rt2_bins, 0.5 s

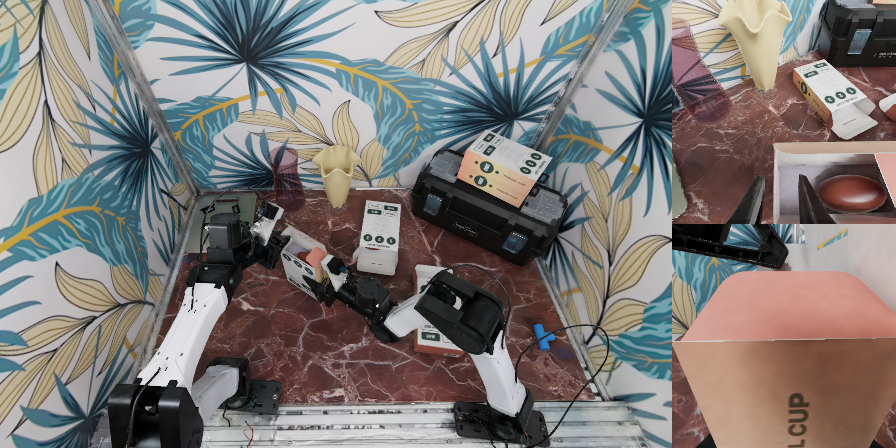R 293 159 116, 51 86 -2, 86 -51 -1, 56. L 323 239 217, 76 -44 -48, -50 -87 0, 23. Camera -135 55 883, 61 6 -79, 10 -100 0

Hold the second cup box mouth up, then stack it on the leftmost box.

0 128 128 128 128 128 128 100 123 111 124 127 131 114 187
